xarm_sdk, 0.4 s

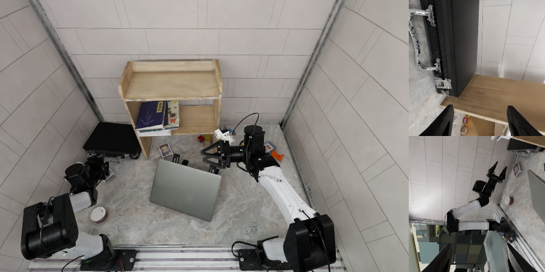R 279 -72 332, 1 99 -11, 17 -11 -98, 59. L 389 402 152, 97 -1 -26, 26 0 97, 60. Camera -120 -64 909, 65 -1 -76, 0 -100 0
right.set_servo_cartesian([278.6, -72.2, 331.8, -96.7, -9.9, 0.7])
right.set_gripper_position(547)
left.set_servo_cartesian([388.6, 402.0, 152.3, 104.9, 0.4, 89.4])
left.set_gripper_position(553)

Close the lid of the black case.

right.set_servo_cartesian([278.4, -72.2, 331.8, -96.6, -9.9, 0.7])
right.set_gripper_position(550)
left.set_servo_cartesian([386.5, 400.0, 145.8, 106.8, 0.4, 88.4])
left.set_gripper_position(554)
